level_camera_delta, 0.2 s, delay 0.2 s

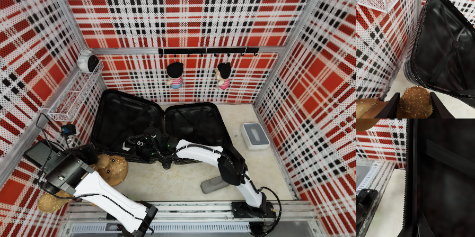R -237 677 324, -90 43 -11, -13 -3 99, 6. L -352 514 273, -27 64 71, 94 1 35, 39. Camera 878, -1 77 64, 100 1 0

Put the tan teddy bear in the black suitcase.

R496500511500501500494 L500500500500500500461
